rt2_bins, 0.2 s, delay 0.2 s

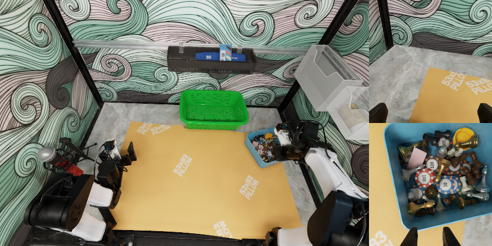R 350 -381 128, 47 4 -88, 14 -99 3, 27. L 358 317 120, 98 14 -11, 15 -99 8, 94. Camera -58 18 814, 63 2 -78, 4 -100 1

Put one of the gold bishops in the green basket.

0 131 124 130 129 128 124 179 128 128 128 128 128 128 0
